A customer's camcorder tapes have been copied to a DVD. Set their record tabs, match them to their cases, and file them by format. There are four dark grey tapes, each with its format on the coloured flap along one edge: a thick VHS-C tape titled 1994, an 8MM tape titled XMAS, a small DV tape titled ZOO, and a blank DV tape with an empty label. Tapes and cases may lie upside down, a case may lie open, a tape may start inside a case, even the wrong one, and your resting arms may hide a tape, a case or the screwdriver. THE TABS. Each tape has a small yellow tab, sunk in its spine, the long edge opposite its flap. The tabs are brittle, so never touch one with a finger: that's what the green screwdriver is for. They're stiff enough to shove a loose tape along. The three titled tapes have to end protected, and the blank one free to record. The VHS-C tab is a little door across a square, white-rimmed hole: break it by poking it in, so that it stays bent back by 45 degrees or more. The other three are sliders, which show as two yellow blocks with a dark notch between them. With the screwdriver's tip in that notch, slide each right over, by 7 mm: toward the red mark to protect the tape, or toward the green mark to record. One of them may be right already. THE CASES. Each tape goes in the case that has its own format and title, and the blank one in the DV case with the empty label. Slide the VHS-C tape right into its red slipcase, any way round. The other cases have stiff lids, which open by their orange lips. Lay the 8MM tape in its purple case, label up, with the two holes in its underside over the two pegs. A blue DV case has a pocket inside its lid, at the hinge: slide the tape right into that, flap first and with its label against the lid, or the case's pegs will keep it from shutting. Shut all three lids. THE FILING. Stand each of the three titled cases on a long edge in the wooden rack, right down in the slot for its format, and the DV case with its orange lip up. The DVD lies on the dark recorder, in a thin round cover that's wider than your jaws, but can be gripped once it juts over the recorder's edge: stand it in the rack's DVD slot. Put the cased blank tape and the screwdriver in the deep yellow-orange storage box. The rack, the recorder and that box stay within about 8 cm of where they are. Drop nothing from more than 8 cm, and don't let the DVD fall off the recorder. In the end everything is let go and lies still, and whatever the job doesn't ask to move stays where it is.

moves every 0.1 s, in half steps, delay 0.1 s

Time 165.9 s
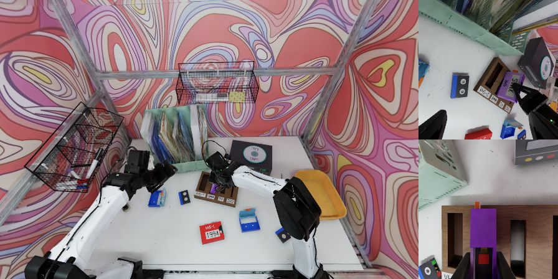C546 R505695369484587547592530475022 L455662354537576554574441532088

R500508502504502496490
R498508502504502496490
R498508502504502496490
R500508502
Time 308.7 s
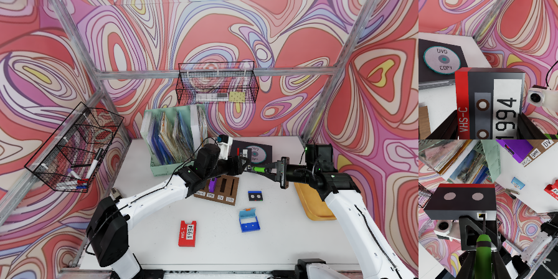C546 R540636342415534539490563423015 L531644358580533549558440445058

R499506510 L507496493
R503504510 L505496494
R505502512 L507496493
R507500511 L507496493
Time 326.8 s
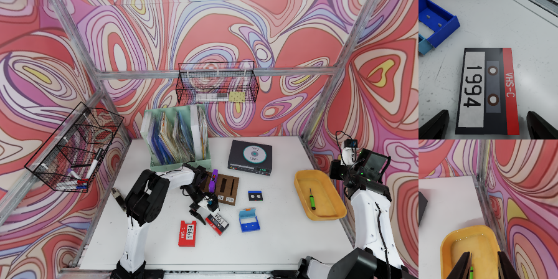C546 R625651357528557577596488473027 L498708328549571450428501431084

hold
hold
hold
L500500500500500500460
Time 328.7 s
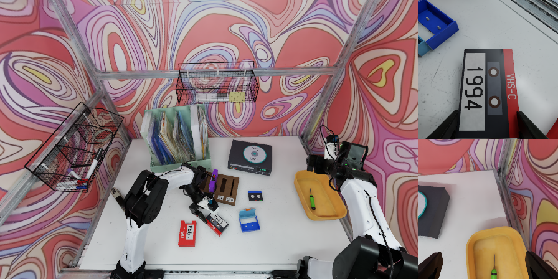C546 R608656369510566575599501486089 L495702326550571450434493425058

R367520546477496534500 L401390444463420533490
R367522538475498532500 L398402431455410538490
R366524526472498529500 L385420452467402533490
R363524518472498525500 L376430481483398532490
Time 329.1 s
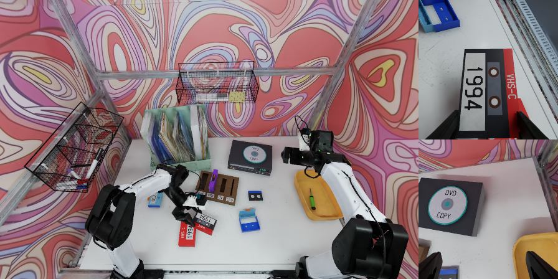C546 R586661376494574567599514493089 L481689317557571458467473410058

R362526508470500521500 L364442528512404527490
R361526500470500519500 L361450558532414527490
R363528490469502515500 L353456565545422532490
R366528482467502511500 L347460560549426538490
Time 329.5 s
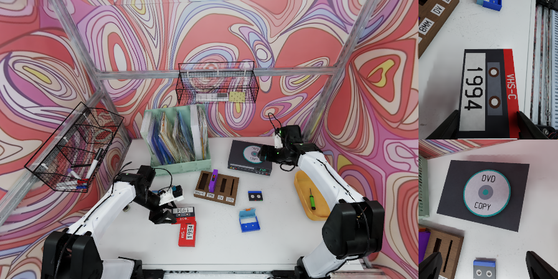C546 R558667379480582553597526497089 L457678322559581498525479405058

R367530469466502507500 L341456544552426542490
R368530463468502505500 L336450534552424546490
R373534451468504501500 L335444514551422550490
R375534445468504499500 L334440502549420552490
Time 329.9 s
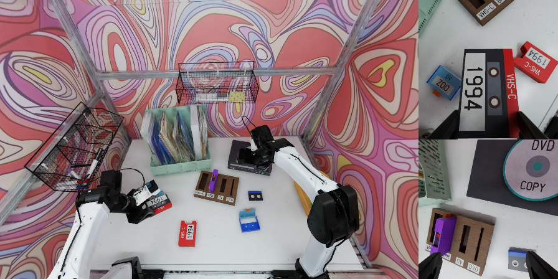C546 R536672375474588540596529498089 L436672325539586533559504419058

R380534438469504495500 L355444493542430549490
R383534430471504492500 L377448491536438543490
R391534421473504488500 L420462499525462532490
R396534415473504486500 L449470509520478522490
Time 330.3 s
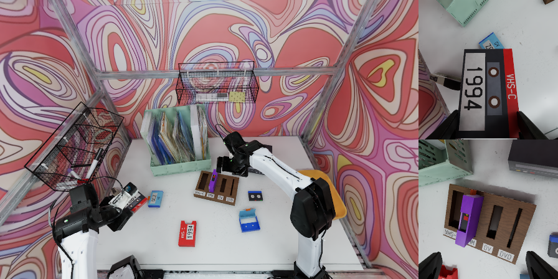C546 R513678365473593526596529498089 L417666321506583555579529447058

R402536408475506484500 L467476517516490517490
R407538402476506482500 L472476519515492515490
R416540393478506478500 L474472520517494515490
R422538390480504478500 L474472520517494515490
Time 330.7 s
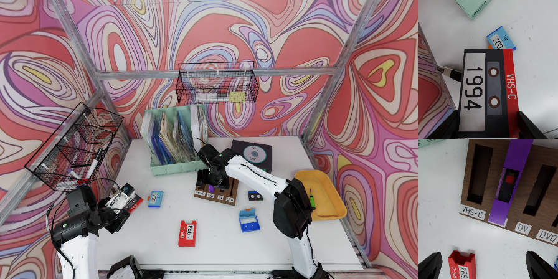C546 R493684350476596513597524498089 L415666320501583555581532450058

R432538383484504475500 L477474518517496513490
R439538381486504473500 L483478514513496509490
R449538378487504471500 L491486511508498505490
R455538377489504471500 L497492506
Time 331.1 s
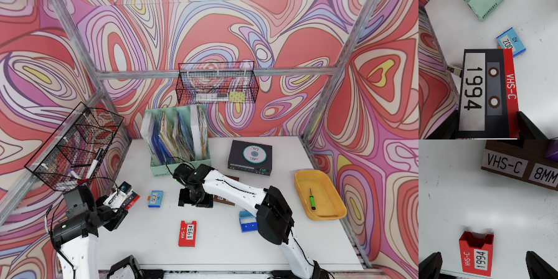C546 R476691328485599503599515500089 L412664322496580560581538454058

R475534396493506470500 L500494504
R488528413496506472500 L502498500
R508514453500508478500
R519504484503508484500
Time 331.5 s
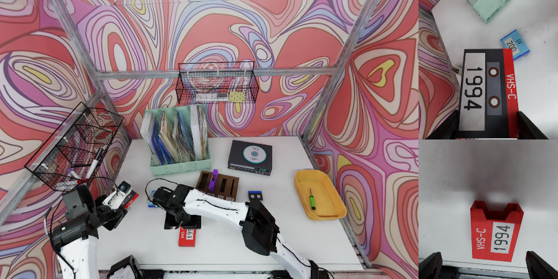C546 R468697311493600498600507501089 L411663323495579561580540455058

R524498502503508488500
R523498508505506488500
R523498508503504488500
R523498508503504490500
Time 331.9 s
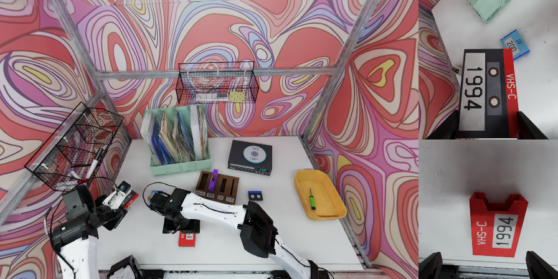C546 R469697310494600498600506500089 L411663323495579561580540456058

R517500507503502492500
R512502505501502494500
R508502503
R504502502
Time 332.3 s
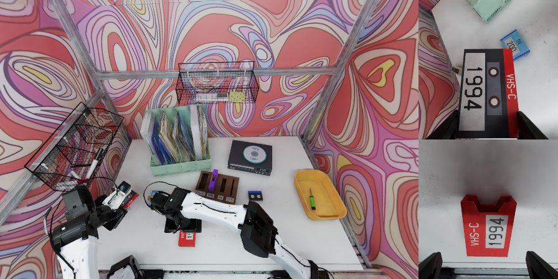C546 R471696311498600499600502498089 L411663323495579561580540456058

hold
hold
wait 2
R498524498500502500500
R498546496
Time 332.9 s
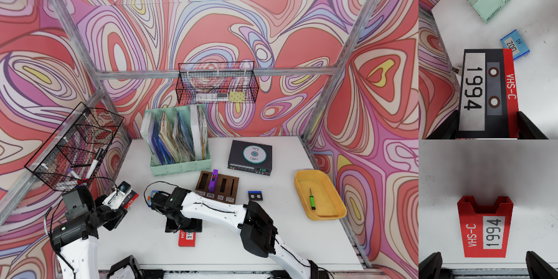C546 R471697312499600499600501498089 L411663323495579561580540455058

R500564496
R500570496
R492558499
R488548499
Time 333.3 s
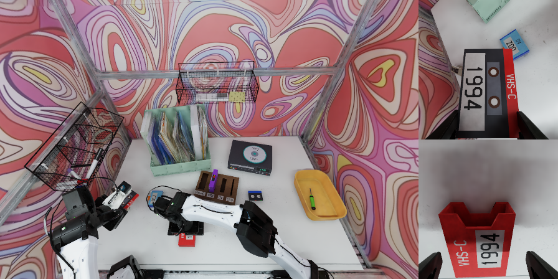C546 R473705311501600498600499497089 L411663322495579561580539455058

R488530499
R492518499
R496512496
R498510496
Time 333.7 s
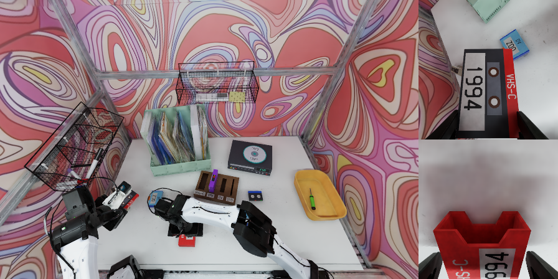C546 R471709312499600499600501497089 L411663322495579561580539455058

R501508494
R501508494
R502506496
hold
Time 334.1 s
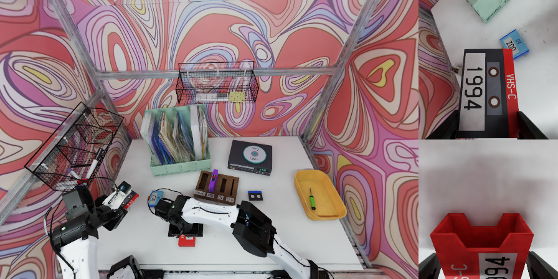C546 R472710311499600499600501497089 L411663322495579561580539455058

hold
hold
hold
hold
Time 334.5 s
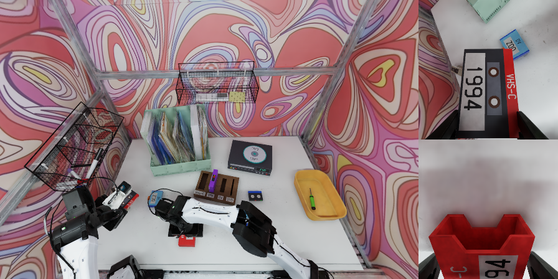C546 R472710312499600499600501497089 L411663322495579561580539455058

R500498500500502500460
R500498500500502500460
R500498500500502500460
R500498500500500500460
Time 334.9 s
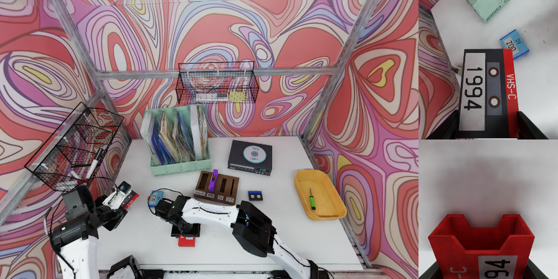C546 R472710312499600499600501496066 L411663322495579561580539455058

R502498500500500500460
R500498500500500500460
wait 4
R500482498 L527488516502502482490
R498464498 L553478530503504464490
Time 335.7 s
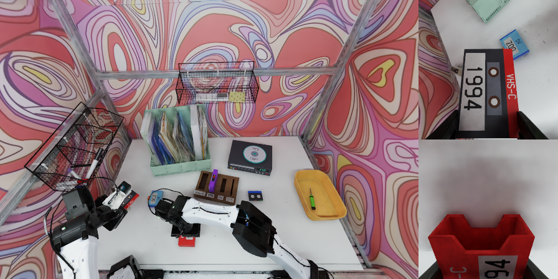C546 R472710312499600499600501496066 L412663323496579561581539456058

R501438510507492507490 L592458544500506436490
R500414524518482517490 L617446552497504414490
R507392538536462527490 L635438546485502401490
R510372547552446540490 L644434536475502394490
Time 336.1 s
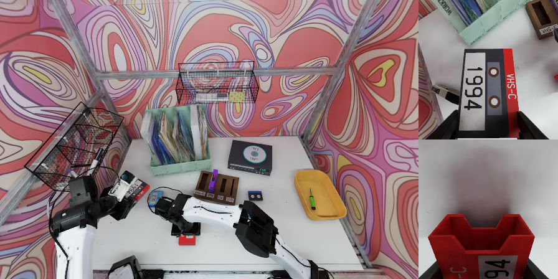C546 R473705312498600502600502500066 L425657330521577561586515451058

R505376562564434549490 L644428522463502395490
R494388575571428556490 L645424509453504396490
R485412584575426558490 L640420496441506401490
R479422584579424559490 L635416488434508405490
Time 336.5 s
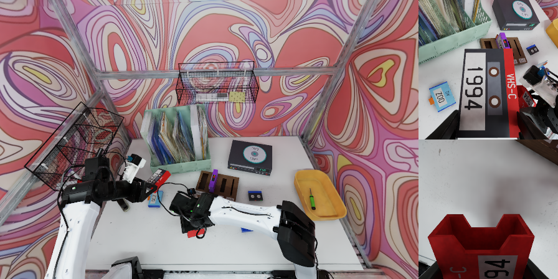C546 R480691317476594522594517531066 L446648335559566547579464451058

R473428581584424561490 L617432484420506417490
R467420577588422565490 L603446481411504425490
R460420572590422566490 L577470483402496438490
R460420568592422568490 L557490485395492451490
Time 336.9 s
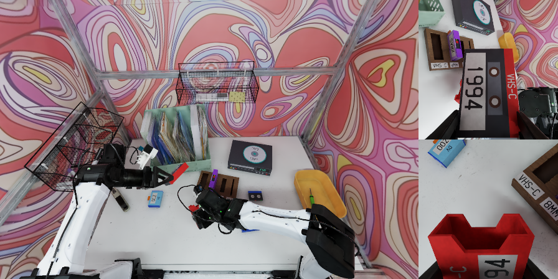C546 R487691329445575538571518568066 L465638335585549521553419474058

R463426557592424566490 L539506489390486463490
R470426547592424566490 L531516491389484470490
R476428528587432559490 L525522490387482476490
R487430509581438551490 L523522490388482480490
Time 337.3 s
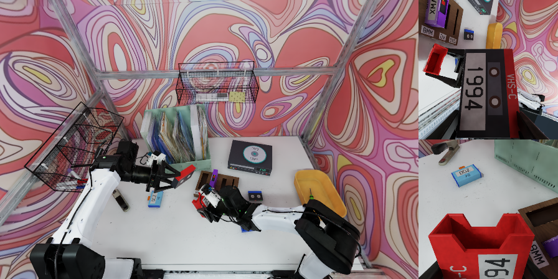C546 R488692337423551538549508587066 L469641336590543506541411517058

R481422494564454541490 L523524490386482484490
R477420490549466532490 L523522490384482486490
R477430490534478523490 L523520490385482488490
R483450491523484516490 L521516490385482490490
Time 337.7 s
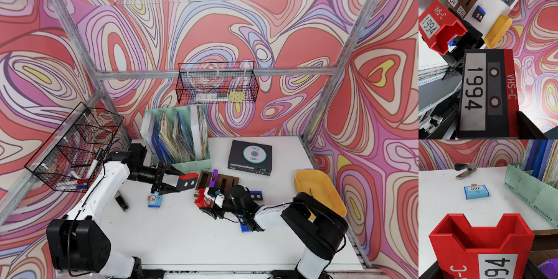C546 R488689338411532533533493594066 L472646337592538494533430563058

R487462491517488513490 L519512490397484493490
R489466493515490513490 L515506491409486494490
R492472495511492511490 L511498489435490494490
R496480496507494507490 L507492487455494494490
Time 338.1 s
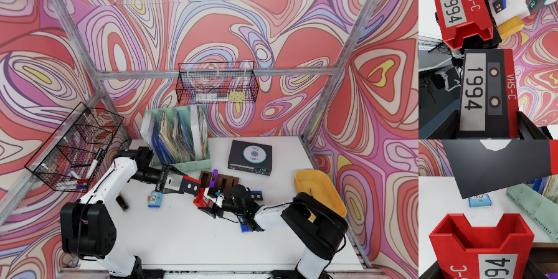C546 R486684338408525530528488595066 L475650337594532486525464590058

R498492498 L505490488471496494490
L505492488475498494490
L505492488479498494490
R502504504 L505492488481500494490
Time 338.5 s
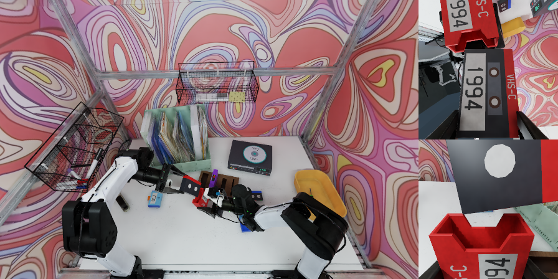C546 R486683337407523529526486596066 L475650337594531486524469592058

R502504504 L505494490484500495490
R502504504 L503498492488500497490
R502504502 L500498496492500499490
R500504502
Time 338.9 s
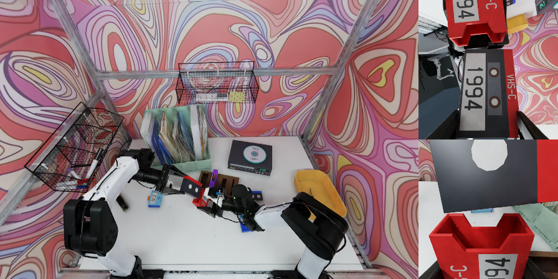C546 R486683337407522529526486596066 L475649336595528484523474594058

R500504502
R500504502
R500504502
R500504502
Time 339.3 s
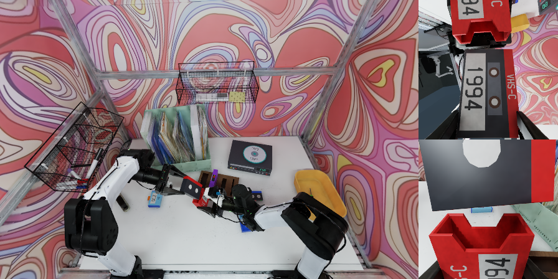C546 R486683337407522529526486596066 L475649335595527483523477595059

hold
hold
hold
hold
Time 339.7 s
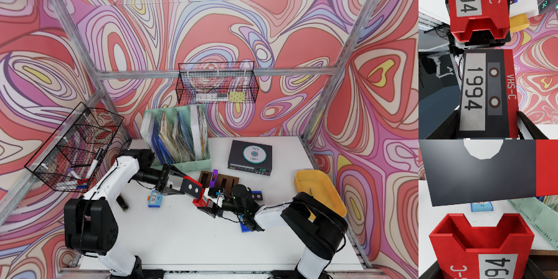C546 R486683337407523529526487596066 L475649336595527483523476594059

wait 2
L498508502
L496514502
L496516502502498500490
L496518502
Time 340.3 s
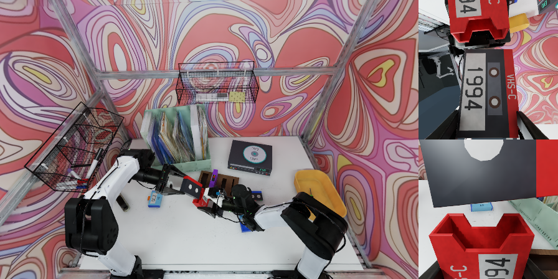C546 R486683337407524529527487596066 L475649336595527483524476594059

L496522500
L496520500
L500522500
L502522498500500502490
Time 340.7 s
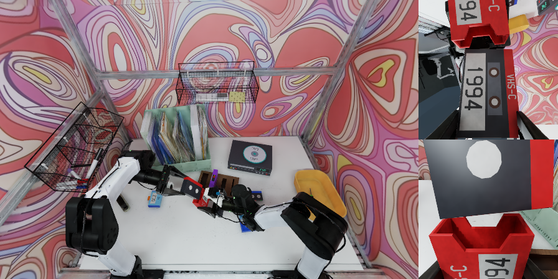C546 R486683337407524529527487596066 L476652336595527484524474594059

L502518498
L502514498
L500512498
L500512496
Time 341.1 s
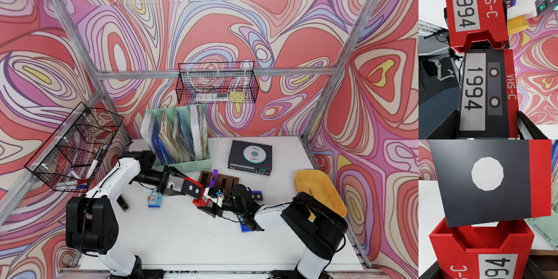C546 R486683337407523529527487595066 L476652337595527484523473593059

L500512496
L500512496
L500508496
L500504496
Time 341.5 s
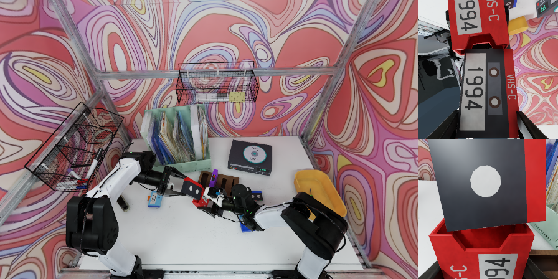C546 R486683337407523529527487595066 L476654336595527484523475594059

hold
hold
hold
hold
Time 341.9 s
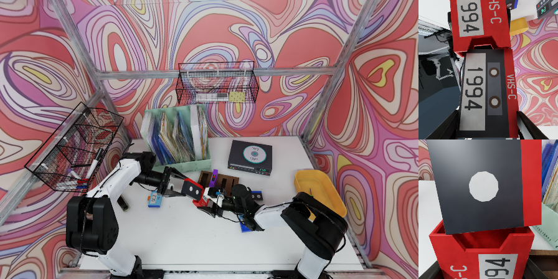C546 R486683337407523529527487595066 L476654336595527484523476594059

hold
L495500494
L493502493
L493504489
L493504485
L491504487
L489502493
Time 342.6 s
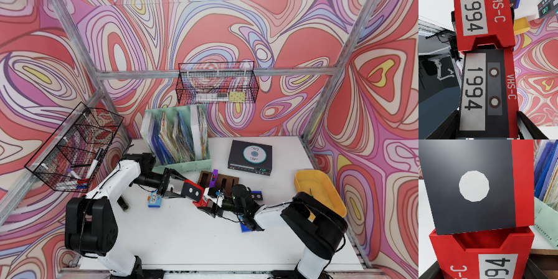C546 R486684337407524529527487596066 L475655334595528484524475594059

L486502499
L484502501
L486504501
L490504501
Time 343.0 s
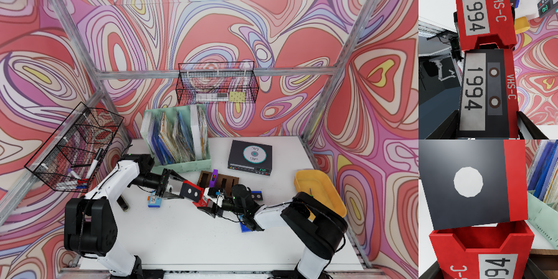C546 R486684337407524529526487596066 L474654334595528484523473593059

L492504503
L494504503494498501490
L494504503492498501490
L494504503492498503490
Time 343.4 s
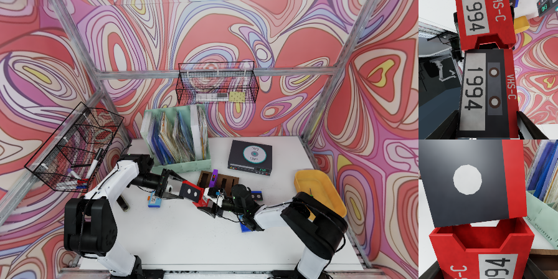C546 R486684337407524529526487596066 L474654334595527484524472593059

L494504503494498503490
L496504502
L496504502
L498504502
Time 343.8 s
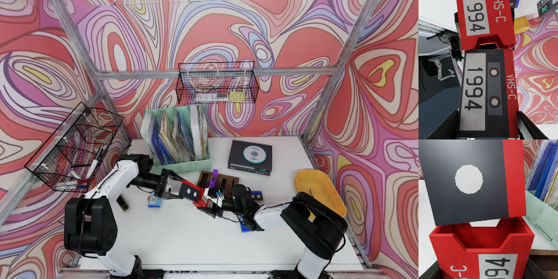C546 R486684337407524528526487596066 L473654334595527484523474594059

L498504502
L498504500
L498504500
L498504500
L498504500
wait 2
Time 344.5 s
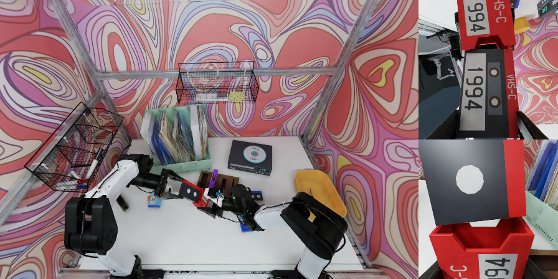C546 R486684337407524528526487596066 L473654334595527484523475594059

hold
hold
hold
L502508500
L506510499502502500490
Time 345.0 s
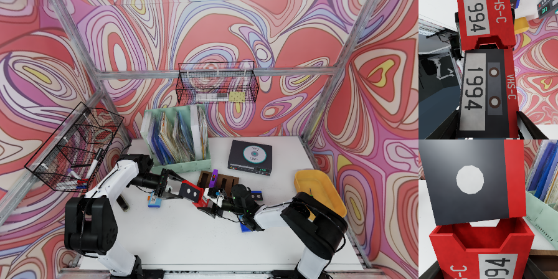C546 R486684337407524528526487596066 L473654334595527485522475594059

L506514499
L508518499
L508518497
L508516495
